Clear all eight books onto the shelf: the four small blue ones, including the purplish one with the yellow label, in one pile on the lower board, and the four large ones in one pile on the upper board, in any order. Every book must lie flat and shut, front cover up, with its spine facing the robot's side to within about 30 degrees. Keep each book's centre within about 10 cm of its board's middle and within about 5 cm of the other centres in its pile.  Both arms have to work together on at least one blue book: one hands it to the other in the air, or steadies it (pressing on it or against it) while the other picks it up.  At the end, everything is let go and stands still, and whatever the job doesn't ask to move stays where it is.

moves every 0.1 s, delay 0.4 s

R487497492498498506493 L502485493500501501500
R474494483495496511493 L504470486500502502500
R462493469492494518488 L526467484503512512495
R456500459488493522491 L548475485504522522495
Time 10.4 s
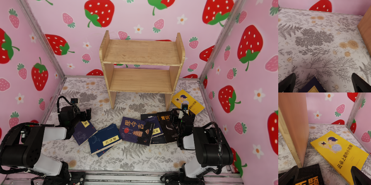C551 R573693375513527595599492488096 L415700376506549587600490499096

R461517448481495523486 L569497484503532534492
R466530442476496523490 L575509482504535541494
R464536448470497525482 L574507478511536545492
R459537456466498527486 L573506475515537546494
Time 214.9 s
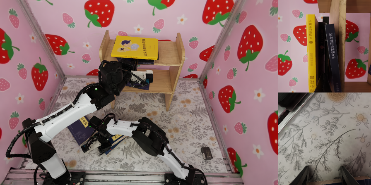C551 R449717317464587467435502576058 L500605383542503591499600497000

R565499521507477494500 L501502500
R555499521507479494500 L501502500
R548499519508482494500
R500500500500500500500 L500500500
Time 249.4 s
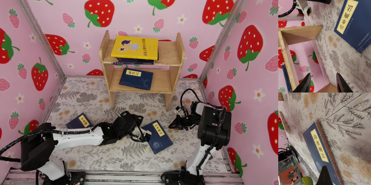C551 R552709351426567500567574496000 L509686344556557560460582459042

R495511496501500505500 L513530490502507497500
R495509496500500505500 L511528495502505497500
R494506495500500505500 L510524497502504497500
R494505494499500505500 L509523497501504497500
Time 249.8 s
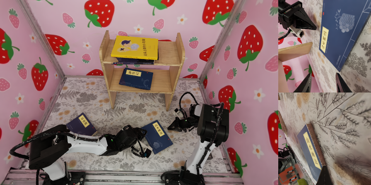C551 R552715352425566501566575497000 L513698334563558552455581463042

R494503493499500505500 L508519497501504498500
R494502492499500505500 L507518496501504498500
R494501492498500505500 L507515496501504499500
R494501492498500505500 L506515496500504499500
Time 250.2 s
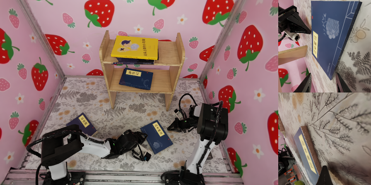C551 R552718352425567502567575499000 L514707333565557551456582464042

R494500492498500505500 L505514496500504500500
R494500492498500505500 L504513496500504500500
R495500493498500504500 L503512495500503501500
R496500495499500503500 L503511495500503501500
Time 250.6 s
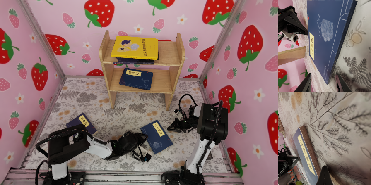C551 R552718352425567502567575499000 L514710333566556551457583465042

R498499497 L503511496500503501500
R499499498 L503511496500503501500
L503511495500503502500
L502509495500503502500
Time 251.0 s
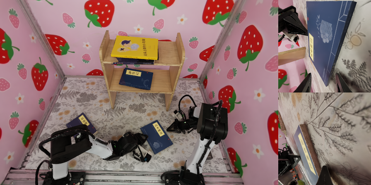C551 R551718351423564501564577498000 L515711333566555551458584465042

L502504496
L501502498
L500502499
L500503500
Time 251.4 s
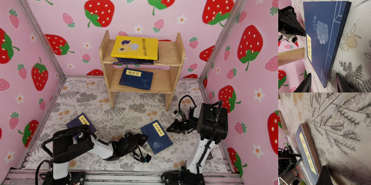C551 R550718351423563502563577498000 L515713333566555551457583466042

L499502500
L499502500
L499502500
L499502500
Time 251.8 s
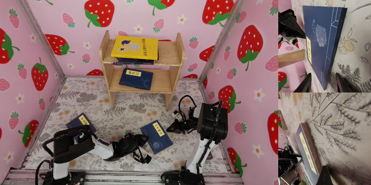C551 R550718351422563501563578498000 L516713332567555550456584467042

L499502500
L499502500
L499502500
R492498496
R484497491 L500501500
R478496489
R477496492
R482496499503501498500
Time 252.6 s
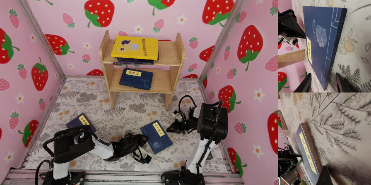C551 R550718350422563501563578498000 L516713332567555549456584467042

R484496498
R486497496 L501501501496500498500
R487496493498499502500 L502501503492501495500
R488496492497499503500 L502501502488499493500
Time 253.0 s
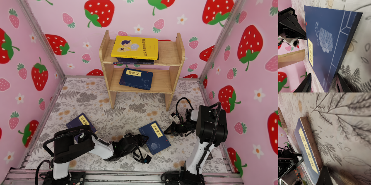C551 R546718347423564501564577497000 L516713332567555549456584467042

R488496491497498503500 L502501502485498491500
R488496490496498503500 L502502502484496490500
R488496489496498503500 L501502502483495489500
R487496488495498503500 L501502502483495489500
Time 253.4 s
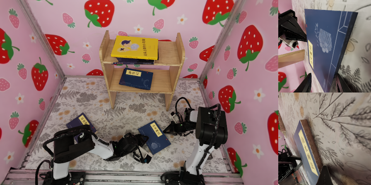C551 R545718348425565505565576499000 L516713332569555548458583465042

R488496487495498503500 L501502502482494489500
R488496486494498503500 L501503503482494490500
R489496485493498504500 L501503503482494490500
R488496484493499504500 L501504502482497490500
